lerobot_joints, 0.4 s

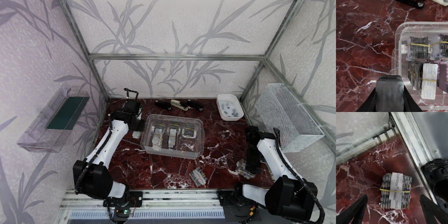R joints -11 70 51 -77 23 107, 142 -397 113, -16 -36 -92, -90 44 -2, 91. L joints -12 83 75 -57 -3 -5, 338 236 186, 43 -6 -90, -13 -99 0, 37. Camera -120 76 883, 63 -1 -77, -1 -100 1
{"right_j1.pos": -11.3, "right_j2.pos": 70.0, "right_j3.pos": 50.9, "right_j4.pos": -77.1, "right_j5.pos": 23.2, "right_j6.pos": 106.9, "right_grip.pos": 97, "left_j1.pos": -12.0, "left_j2.pos": 82.8, "left_j3.pos": 75.5, "left_j4.pos": -57.0, "left_j5.pos": -2.5, "left_j6.pos": -4.6, "left_grip.pos": 39}

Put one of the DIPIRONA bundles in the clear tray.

{"right_j1.pos": -13.3, "right_j2.pos": 70.8, "right_j3.pos": 48.1, "right_j4.pos": -75.6, "right_j5.pos": 25.0, "right_j6.pos": 108.0, "right_grip.pos": 97, "left_j1.pos": -12.0, "left_j2.pos": 82.8, "left_j3.pos": 75.5, "left_j4.pos": -56.9, "left_j5.pos": -2.5, "left_j6.pos": -4.6, "left_grip.pos": 25}
